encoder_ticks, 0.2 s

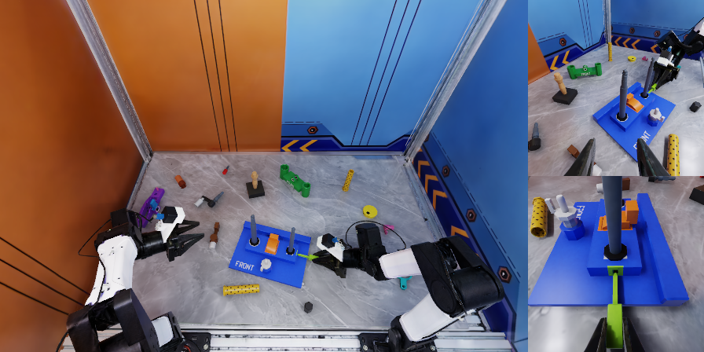R joints 14 94 21 22 -50 -40, 246 -113 28, 23 84 -49, 96 -27 -2, 13. L joints 26 71 46 -57 75 80, 246 243 205, 45 -86 -25, -88 -47 0, 40. Camera -135 49 872, 66 1 -75, 1 -100 -1
2203,3114,2292,2303,1476,1591,13,2346,2855,2574,1401,2907,2963,40

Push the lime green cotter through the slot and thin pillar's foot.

2211,3114,2295,2307,1480,1600,0,2346,2855,2574,1401,2907,2963,40
